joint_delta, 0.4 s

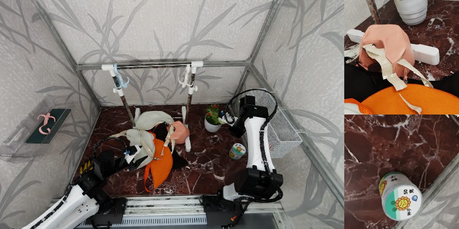R joints -14 86 96 -84 2 -57, 289 -382 263, 27 -10 -96, 65 -72 26, 36. L joints -37 35 27 -9 14 16, 200 103 230, 59 -74 -30, -80 -56 -21, 54. Camera -116 -52 897, 65 0 -76, -2 -100 -1

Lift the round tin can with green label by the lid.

R519572454503613405501 L500500500500500500501
